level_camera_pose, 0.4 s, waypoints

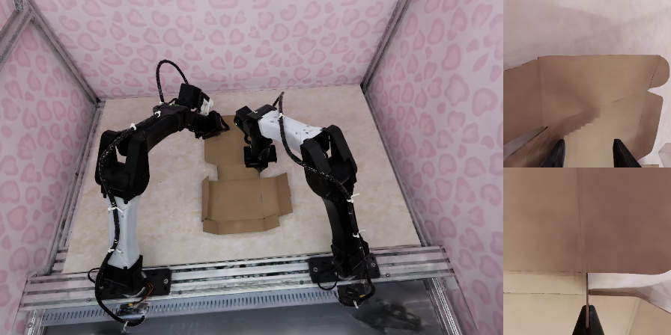R 26 811 467, 1 100 -7, 100 0 7, 1. L -108 780 611, 58 75 32, 79 -61 -1, 40. Camera 857, 0 86 50, 100 0 0
R506703367501600493600500507001 L473695403558575532579439499040

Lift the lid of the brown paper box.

R504703366497594533600501507000 L473694399559575529579439499040
